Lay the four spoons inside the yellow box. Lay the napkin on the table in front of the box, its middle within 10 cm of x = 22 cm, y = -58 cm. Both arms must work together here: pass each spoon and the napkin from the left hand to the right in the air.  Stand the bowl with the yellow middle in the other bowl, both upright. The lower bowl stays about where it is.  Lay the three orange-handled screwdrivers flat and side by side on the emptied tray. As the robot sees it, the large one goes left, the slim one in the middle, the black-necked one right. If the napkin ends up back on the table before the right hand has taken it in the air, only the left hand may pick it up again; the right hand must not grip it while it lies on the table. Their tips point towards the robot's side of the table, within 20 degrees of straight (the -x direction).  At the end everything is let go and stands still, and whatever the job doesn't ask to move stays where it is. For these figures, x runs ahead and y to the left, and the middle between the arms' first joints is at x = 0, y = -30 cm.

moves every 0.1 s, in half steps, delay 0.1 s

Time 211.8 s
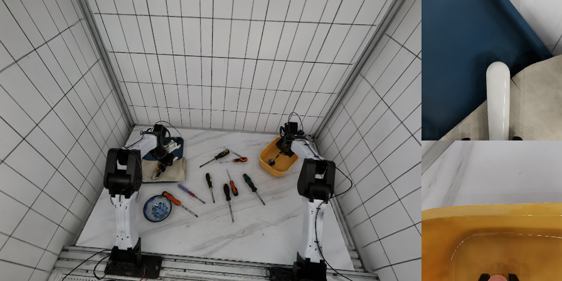C548 R609709422523583550567524429013 L448710399516597517578499438030

R498518496
R497516494
R497516494
R497516494
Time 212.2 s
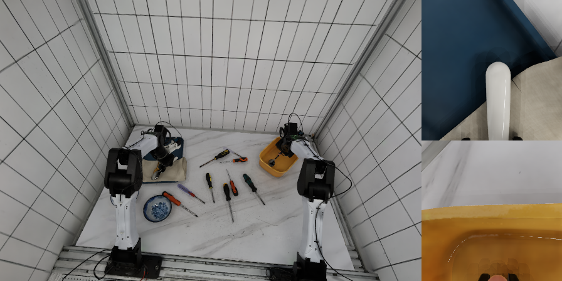C548 R609710422523583550567524430013 L448711399515597517578499438030

R498510496
hold
hold
hold
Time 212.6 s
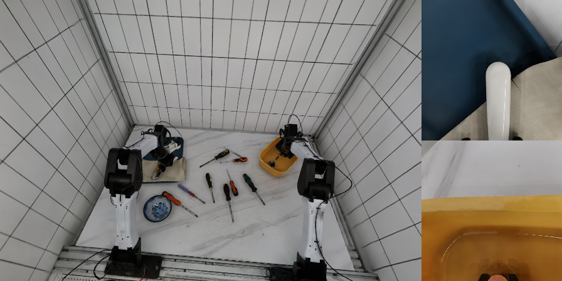C548 R608712422522584550568523431013 L448711399515597517578499438030

hold
hold
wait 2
R500500498500500500514 L500500500500500500470
R500500498500500500514 L500500500500500500470
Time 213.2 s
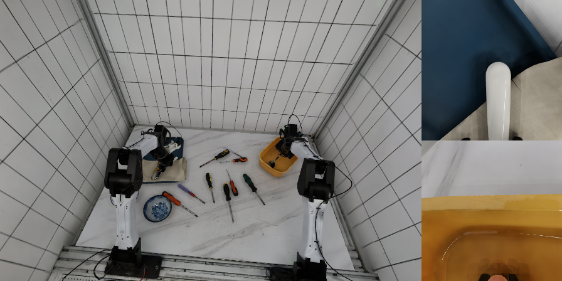C548 R608712422522584550568523431014 L448711399515597517578499438021

R500498500500500500511 L498500500500500500489
R500496500 L498500500500500500489
R500494502 L498500500500500500489
R500496502
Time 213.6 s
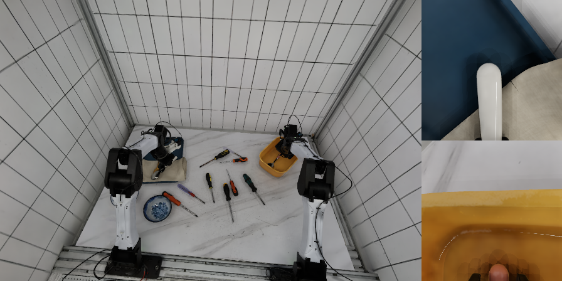C548 R608712421522584550568523431026 L448711399515597517578499438012

R500484500 L496488498
R498472498 L496478496
R494444497 L494452495
R492418495 L493426491
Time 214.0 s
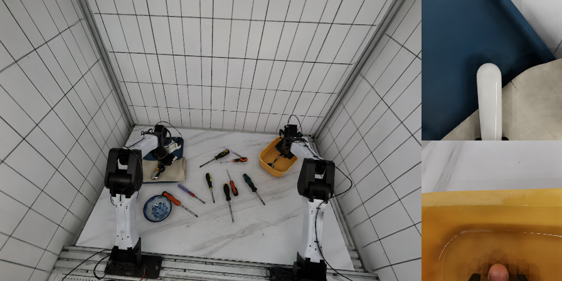C548 R608712421522584549568523431026 L448711399515597517578499438011

R490392495 L493402491
R490368497 L493384491
R488354495508502499500 L497378486503500494490
R485354491506502499500 L500378482503498490490
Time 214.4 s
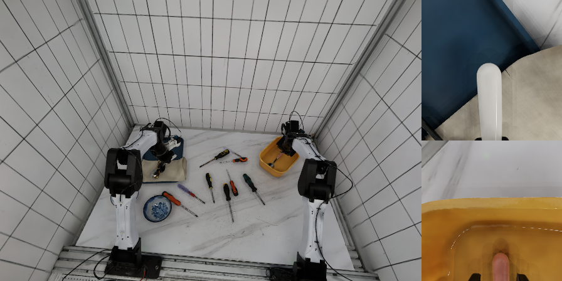C548 R608704421521585548568522430026 L448704399514598514578497438011

R473370484506500503524 L514396475498494476490
R462388479505498506524 L527414470491490463490
R439418469505496514513 L537430467486486453490
R421432471512494521500 L545434466485484447490
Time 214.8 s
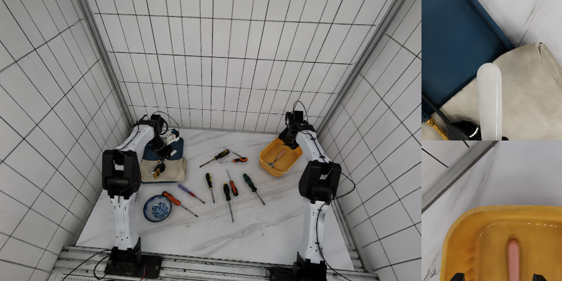C548 R606690420520584550569524431049 L449695397522597512579489440011

R407446470516490527500 L551438467483482443490
R401452474521490530500 L556438469483482443490
R400450487525490532500 L558438469483482441490
R401450491527490534500 L558440469483482441490
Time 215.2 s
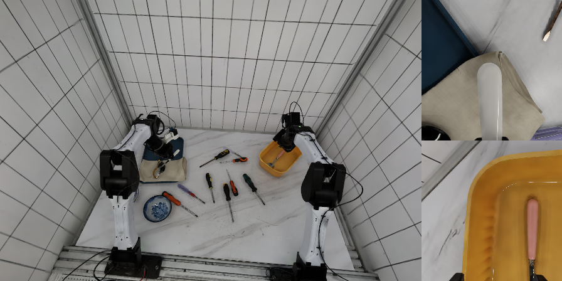C548 R594688414508585552569533435050 L455691394543590506579466449011

R401448493529490534500 L557442467483482439490
R399446493529490536500 L558438469483482439490
R399444493529490536500 L556428473487480439490
R399442495529490536500 L556418479491480439490
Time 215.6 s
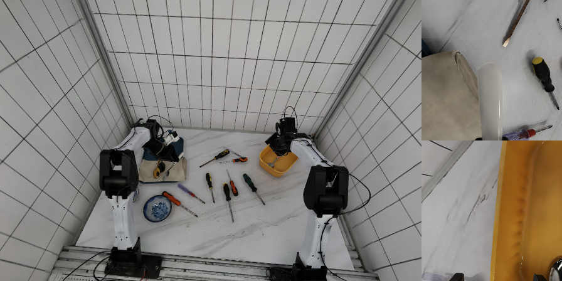C548 R580687410492581557566547442050 L463692389562578499572442463011

R399444491529490536500 L555414481493480438490
R399442491529490536500 L555414485492480436490
R401444489529488536500 L553416485490480437490
R401440491529488536500 L553416487492482436490
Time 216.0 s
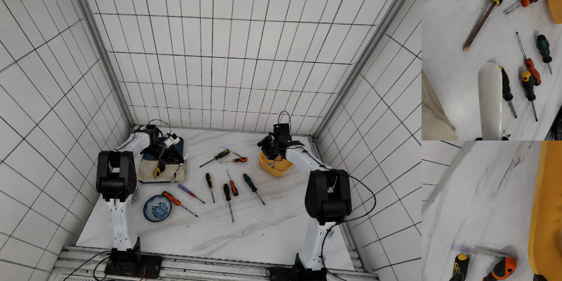C548 R566686406478575563561561449050 L470689385579561500559423478011

R401440491529488536500 L553414489492482436490
R401440491529490538500 L553410489494484436490
R401440489529490538500 L553408491496484436490
R400438487529488538500 L557404491498486436490
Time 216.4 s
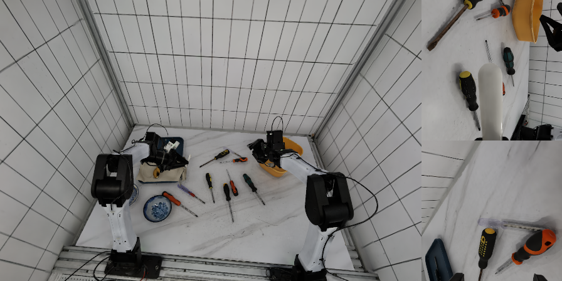C548 R552686402464565567553573457050 L476687382591541506541409495011

R401436489529488538500 L556402493500488436490
R401432489529488538500 L552396497505488437490
R402432486529488538500 L544394498507492443490
R402432484530488540500 L539398491510494449490
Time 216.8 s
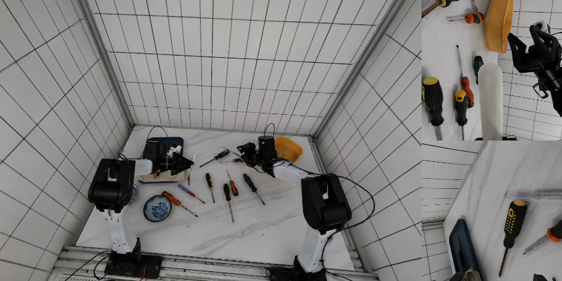C548 R537685399451554568543583466050 L483685381597521514520402507011

R404434482530490540500 L531410485510498459490
R404434482528488540500 L521428484511502469490
R404440482528488540500 L511440487512504479490
R406450482526488540500 L503446494515504489490
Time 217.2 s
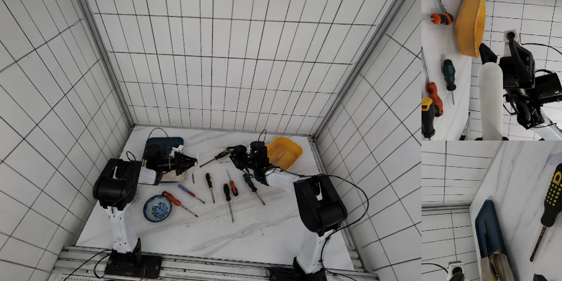C548 R523681395439538570531592477050 L487679381598506518504401510011

R408466480521488538500 L501456492515504493490
R416478479517490535500 L501468490514504495490
R436478483514492527500 L501472490512504497490
R447472489514494525500 L501478490510504497490
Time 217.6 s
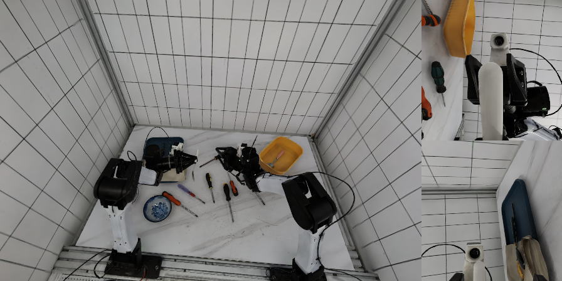C548 R509679392430522568518598487050 L487676381598502518501400507011

R455472490514496523500 L501484492508502499490
R459480490512496519500 L501486494506502499490
R463484491510496517500 L500488496
R469486493507498515500 L500488498
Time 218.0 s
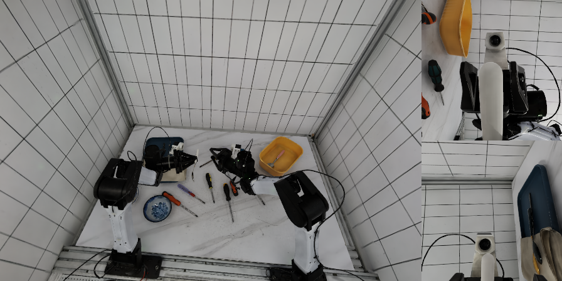C548 R503677390426512566509599492050 L487675380599501517500400505011

R480486498507500511500 L500490498
R480486498507500511500 L500496500
R478486498507500511500
R476488498507500511500
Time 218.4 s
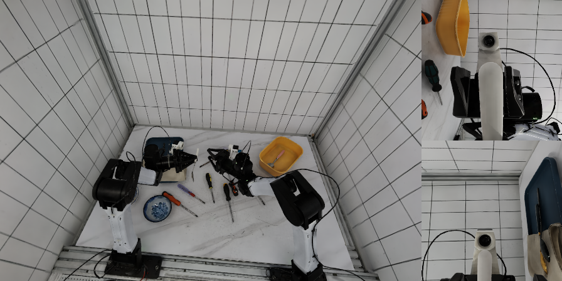C548 R500676389425508565505600494050 L487673380599500516500400503011

R474488496505498512500
R480486500505500510500
R486482501507500507500
R490480505507502507500
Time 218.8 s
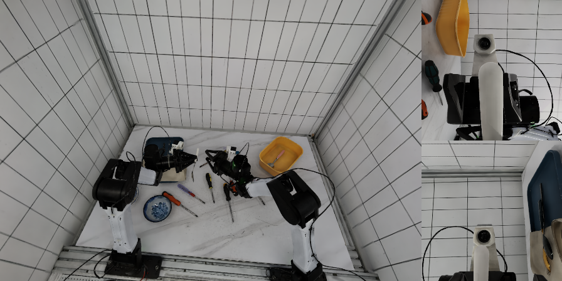C548 R498677388424506564503600495050 L487673380599500516500400503011

R490482505505502506500
R490484505505502506500
R490486505505502506500
R492488503
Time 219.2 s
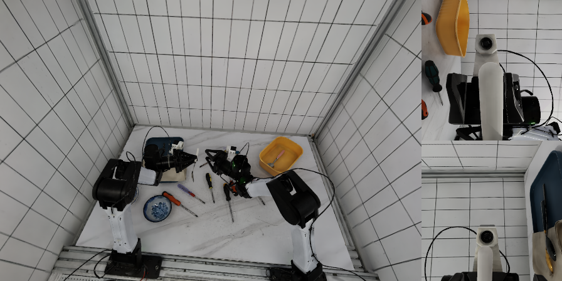C548 R497676388424504565502600496050 L487673380599500516500400502011

R494492503
R498494502
R500496502
hold
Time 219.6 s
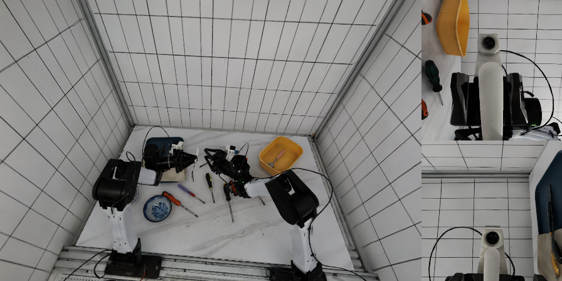C548 R496675389424502565500600497050 L487673380599500516500400503011

hold
hold
L516502499
L532500495
L543502492
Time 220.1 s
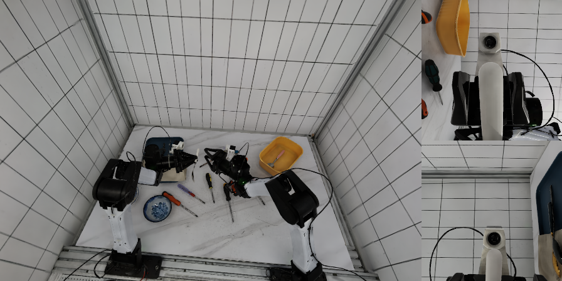C548 R496675389424502565500600498050 L488673379599500516500400503011

L542502494
L534502499
L524502502500494500490
L520502504500494500490
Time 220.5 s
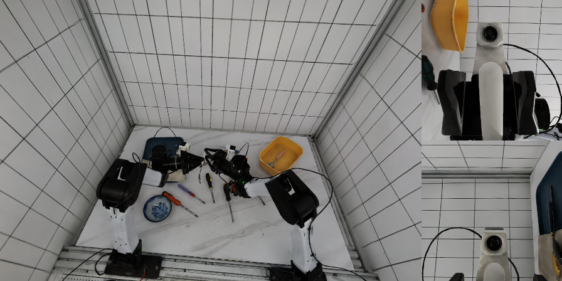C548 R496675389424502565500600498050 L496673377599501514500400503011

L516502503
L514502503
L514502503
L516500503
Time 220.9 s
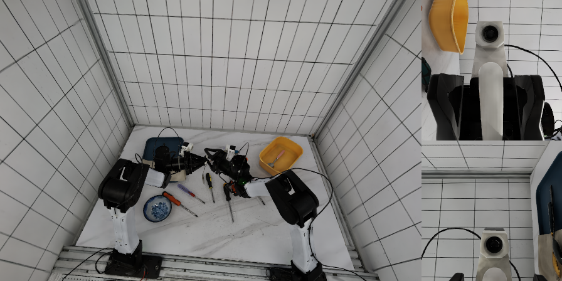C548 R496675389424502565500600498050 L499673377599501515500400503011

L512502503
L506502503
L501500506
R500502500500500498460 L499502506
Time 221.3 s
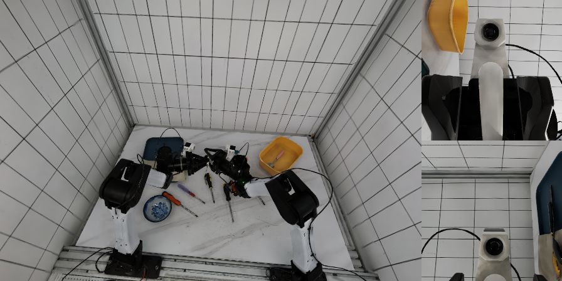C548 R496675389424502565500600498050 L501673376599501515500400503011

R500502500500500498460 L499500506
R500502500500500498470 L498500504
R500504498498500498484 L498500504
R500504498498500498484 L498498504
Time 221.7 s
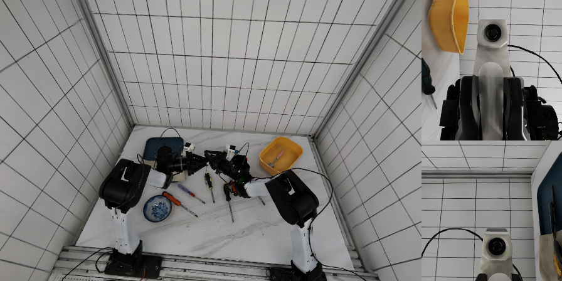C548 R496674389424501565499600498017 L501673376599501515501400503011

R500504500498500498484 L498498504
R500504500 L498500504
R500504500 L498498504
R500504498 L498498504
R500504498
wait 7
L500498502502498500519
L500498502502498500519
L500498502502498500518
L500498502502498500518
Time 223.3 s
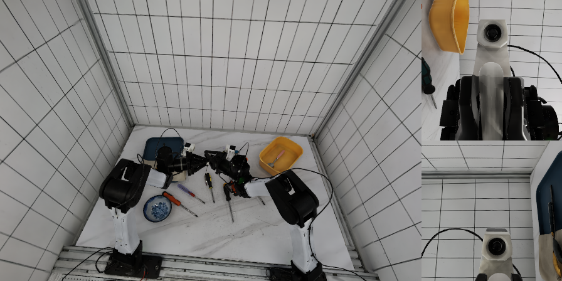C548 R496674389424502565500600497017 L501674376599501515501400504012

L500498502502498500518
R510504501499500494490 L488498501502498500518
R522504504497502490490 L478498500502498502518
R547508510492506481490 L458502500503500512500
R569510514490508475490 L438506499504500522500
R594508522487512469490 L416512507505498536500
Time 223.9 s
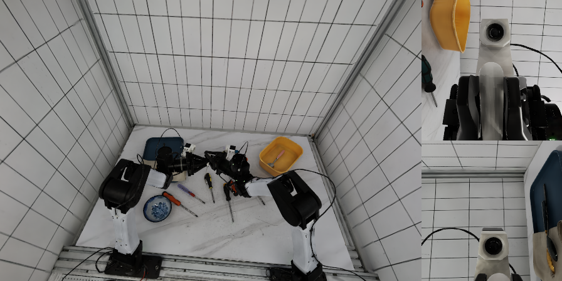C548 R497675388424508564505600494016 L501674375599503514503400505013

R618512536485518467487 L399516519506494546500
R609508533487516469487 L414524505499502552486
R588494522491510471487 L434542478489512555486
R578482519494508472490 L435560464479512558492
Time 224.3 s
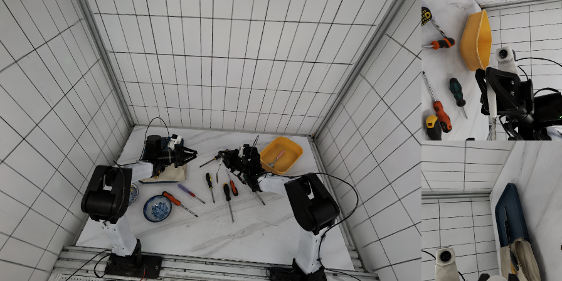C548 R515681392434530569524595481014 L486672384595520525523403493020

R579470527498508474490 L422558461477510560500
R583460535500510474490 L414550461477508560500
R586456539502510474490 L420548457477508558500
R586458537502510474490 L428552452475508554500
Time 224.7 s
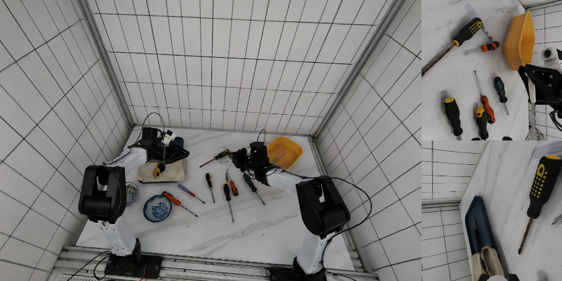C548 R527684393443548567539587470014 L475676387583548527552415492016

R587460537502512472490 L430556454472506553500
R589462536500512472490 L426552462474504550500
R590462538501514470490 L427548466476502548500
R592462540501514470490 L427542468478500548500
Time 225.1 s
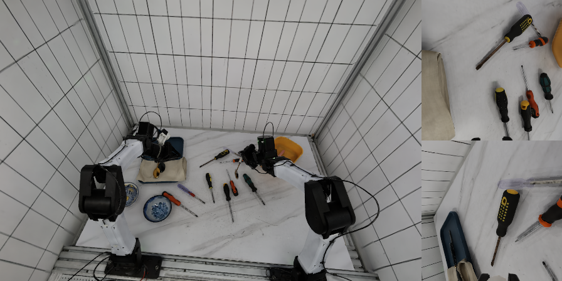C548 R541685396455562564552577462014 L464681388565571527575434492016

R592468542501514470490 L427540468478500548500
R596474542499514468490 L427538472478500548500
R596484542497514468490 L425538474480498548500
R596498542493514466490 L425538474480498548500
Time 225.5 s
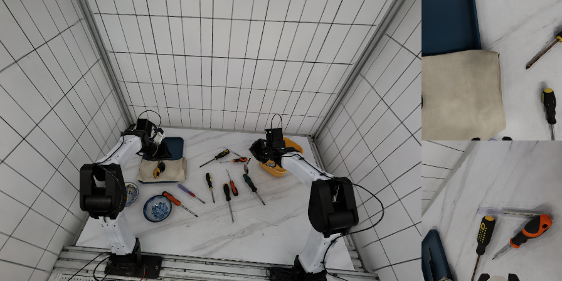C548 R554681399469571564561566457014 L452684389543586529590458493016

R596510542491516467490 L425536472480496548500
R598512540491516467490 L425534474482496548500
R600508539491516467490 L428532476482496548500
R602504541493516464490 L442530475481498538500
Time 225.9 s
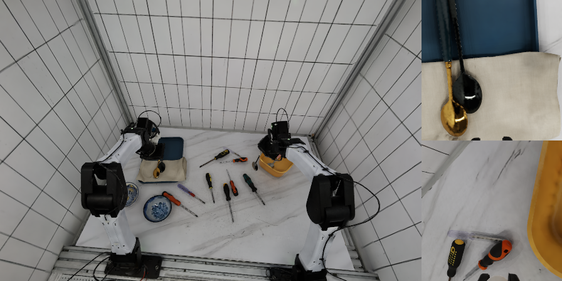C548 R567682401485580558569551449014 L440687391517594530599484495016

R602502543495516464490 L456526474483498530500
R602504541493516464490 L477522470481498516500
R604504541493518464490 L493516468482500506500
R606504541493518464490 L503516468482500498500
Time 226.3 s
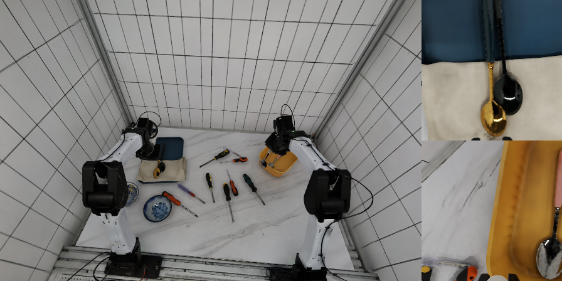C548 R581683405502585553574534442014 L433689392499595530600502497016

R608506539493518462490 L509516467481500494500
R606506537493518464490 L513516467481500492500
R599506536495518466490 L513516467481500492500
R581504531498516472490 L513514469483500491500
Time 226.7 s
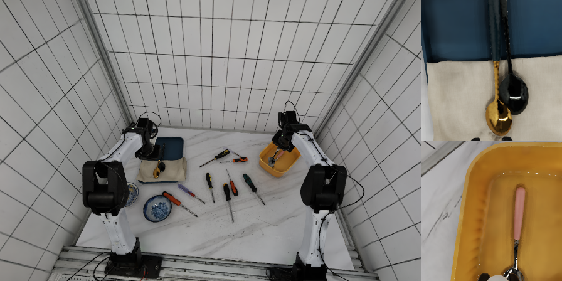C548 R594683408519587545576516437014 L432689391498596529600504497016

R573504528500514476490 L512510473487500493500
R563502529502512478490 L508506481491500493500
R559500531502512482490 L505504488494500495500
R557502531505512484490 L503502494
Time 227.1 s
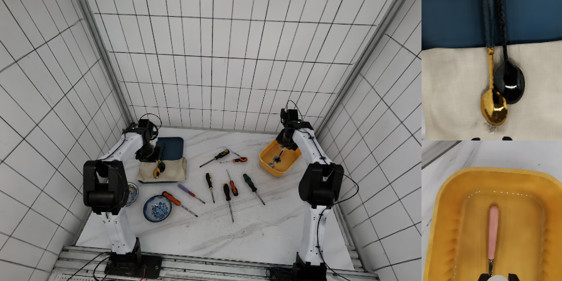C548 R602684409530587540575504434014 L433691388500597523600501496016

R551502528505512486490
R542504522507512489490
R538502527509512489490
R539500529509512489490
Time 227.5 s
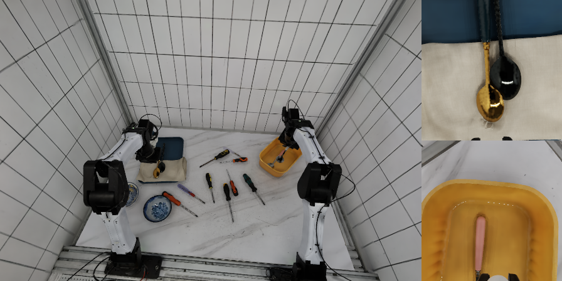C548 R606684410535586537574498433014 L434691387502598521600499496016

R541502533509512489490
R543502530509512489490
R538504525509510491490
R532502523509510493490
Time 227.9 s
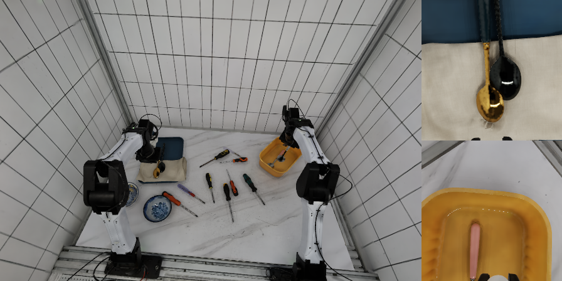C548 R609684411539585536574495433014 L434691387502598521600499496016

R526500524512510495490
R522502526512510497490
R522502526514510497490
R523502528514510497490
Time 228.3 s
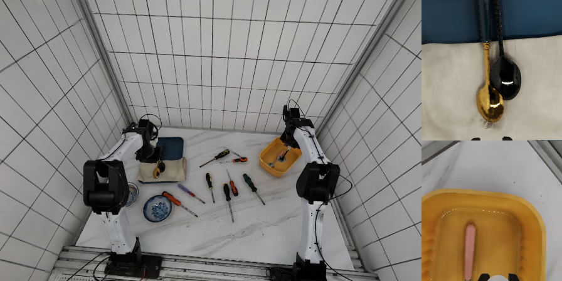C548 R610684411540585535573493432014 L434691387502598521600499496016

R520502524512508497490
R514500521512506499490
R507494515510504499490
R501492510506502501490
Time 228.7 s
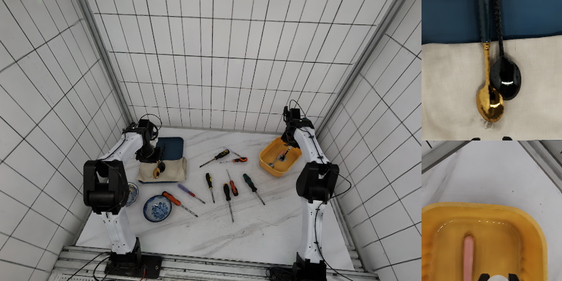C548 R612685413542583536572494430014 L434691387502598521600499496016

R498496502
hold
R498502496
R498502496
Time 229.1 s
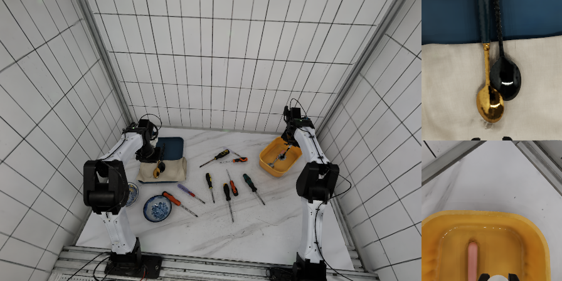C548 R612684414543582538571496429014 L434691388502598522600499496016

R498502496
R498502496
R498502496
R498502498
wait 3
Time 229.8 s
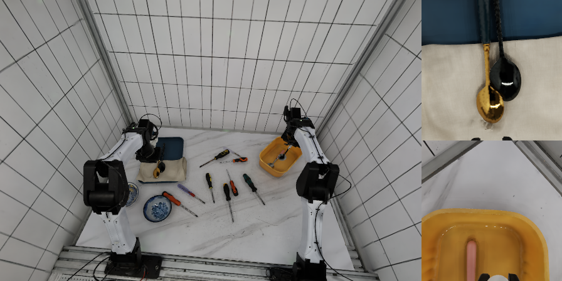C548 R612684414543582538571496429014 L434691388502598522600499496016

hold
hold
R498518504502500498490 L499510512500498500500
R501534508 L498520522
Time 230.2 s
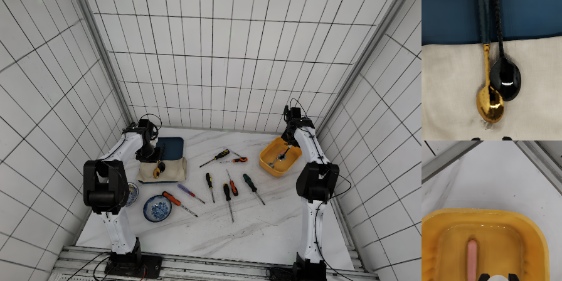C548 R612684414542582538571496430014 L434691388502598522600499496016

R501558512504502496490 L497538538500494500500
R503568516505504494490 L496548549500494500500
R506574518507504493490 L495552557502492500500
R508570517509504493490 L495548557504492502500
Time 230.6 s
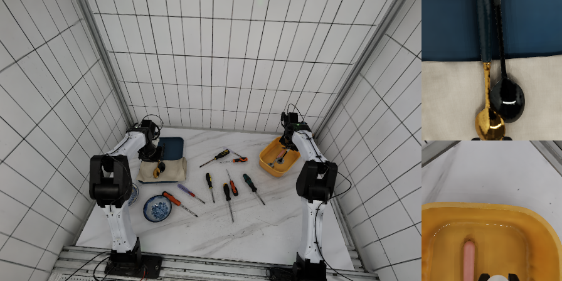C548 R612694414542583537571495430014 L434697394502598521600499497016

R509550515509504493490 L494532541504494502500
R509544511508504495490 L492528529504494502500
R509536511508504495490 L494526519
R507538507506502495490 L493528517
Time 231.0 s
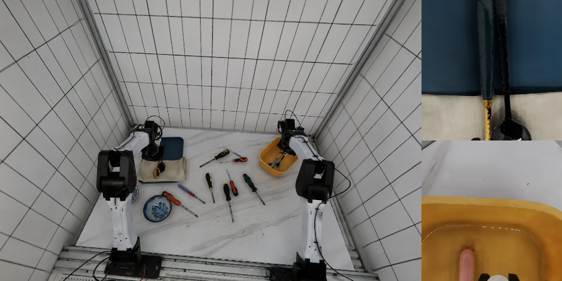C548 R612702416543582538571496429014 L434704400501598521600499499016

R504540504504502496490 L493530513
R504534502 L493526507
R504530500 L492522503
R504526500 L492520501
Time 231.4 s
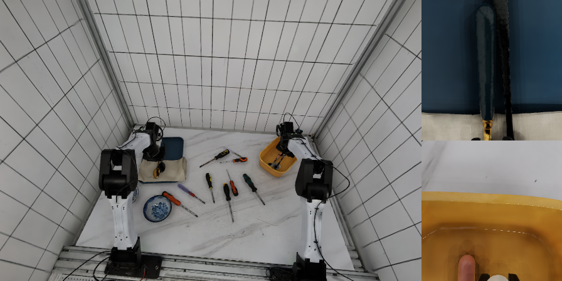C548 R613707416543581539571497429014 L434708402501597523600499500016

R504526498 L492524497
R504528498 L493530493
R504530498 L493534491494498503500
R506528495 L493532487494498503500
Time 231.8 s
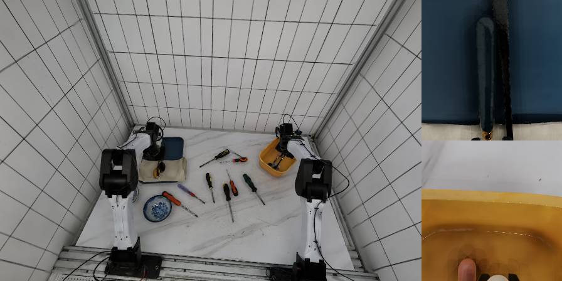C548 R613709417543581540571498429014 L434709403501597525600499500016

R504522496 L493528487494498503500
R503516494 L493522485494498501500
R505512494 L493520487494498501500
R505512494 L493518485494498501500
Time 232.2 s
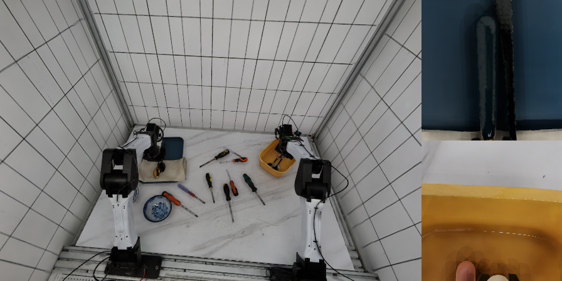C548 R613711417543581540571498429014 L434710404501597524600499500016

R505512494 L495518484494498501500
R504506496 L495518484
R504502498 L495514486
L497510490
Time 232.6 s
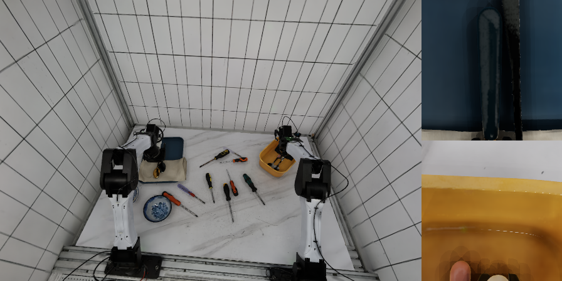C548 R613712416544581540570497429014 L433711403501597524600499501016

L499508492
L499508492
L499506492
L499506492
